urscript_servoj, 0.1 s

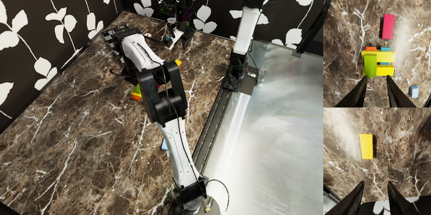R joints 0 94 67 -62 1 -77, 285 -310 76, -1 0 -100, 96 -26 -1, 50. L joints -40 128 117 -74 7 48, 333 -5 90, -4 -15 -99, -100 -2 4, 41. Camera 27 455 740, 24 -51 -83, -91 -42 0
servoj([-0.0067, 1.6487, 1.1677, -1.0890, 0.0125, -1.3395]) # right
rq_move(119) # right
servoj([-0.7036, 2.2421, 2.0370, -1.2928, 0.1237, 0.8411]) # left
rq_move(142) # left

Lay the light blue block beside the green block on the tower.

rq_move(117) # right
servoj([-0.7124, 1.9090, 1.6338, -1.1835, 0.1062, 0.7750]) # left
rq_move(123) # left
